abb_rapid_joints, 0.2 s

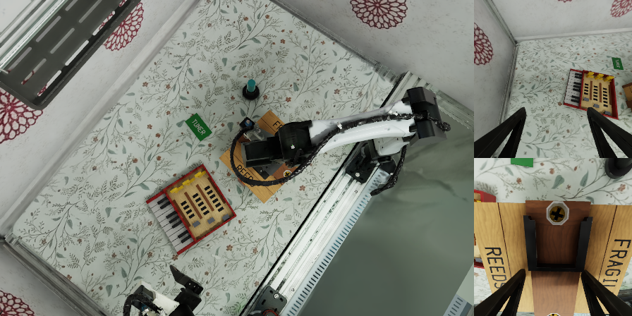R joints 44 99 77 -64 7 53, 251 -84 115, 18 -2 -98, -15 -99 -1, 79. L joints 14 50 49 -41 14 13, 270 330 227, 76 -7 -64, -10 -100 -1, 89. Camera 219 106 985, 11 -15 -98, -81 -59 0
T_ROB_R: MoveAbsJ [44.3,98.7,77.3,-63.9,6.6,53.2], vmax, fine, tool0;
T_ROB_R: g_MoveTo 79.3;
T_ROB_L: MoveAbsJ [14.3,49.8,48.6,-40.9,14.5,13.0], vmax, fine, tool0;
T_ROB_L: g_MoveTo 88.8;

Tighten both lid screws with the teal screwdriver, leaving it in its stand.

T_ROB_R: MoveAbsJ [43.9,98.3,80.9,-68.8,6.3,52.2], vmax, fine, tool0;
T_ROB_R: g_MoveTo 80.3;
T_ROB_L: g_MoveTo 89.4;
